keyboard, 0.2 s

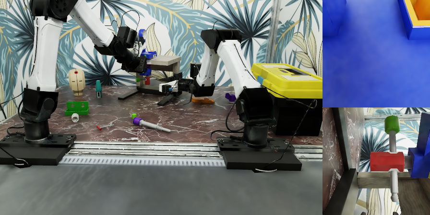R 3 278 1164, -88 2 48, -1 -100 2, 23. L -81 211 1121, 37 48 80, 91 1 -42, 26. Camera 354, 0 32 95, 100 0 0

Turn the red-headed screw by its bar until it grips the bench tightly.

R> a4 s12 e6 j1 L> x26
